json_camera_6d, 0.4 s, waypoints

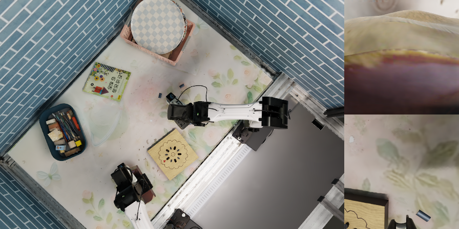R 36 13 1196, -28 9 96, 72 -64 27, 11. L -145 308 1163, 1 12 99, 84 -54 5, 74. Camera 1283, 0 -9 -100
{"right": {"position": [0.036, 0.013, 1.196], "rotation": [-0.633, -0.766, -0.114, 0.723, -0.637, 0.268], "gripper": 0.011}, "left": {"position": [-0.145, 0.308, 1.163], "rotation": [-0.547, -0.830, 0.105, 0.837, -0.545, 0.053], "gripper": 0.074}}

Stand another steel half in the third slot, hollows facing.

{"right": {"position": [0.033, 0.061, 1.186], "rotation": [-0.614, -0.531, -0.584, 0.467, -0.841, 0.274], "gripper": 0.009}, "left": {"position": [-0.145, 0.308, 1.163], "rotation": [-0.547, -0.831, 0.105, 0.837, -0.544, 0.054], "gripper": 0.034}}
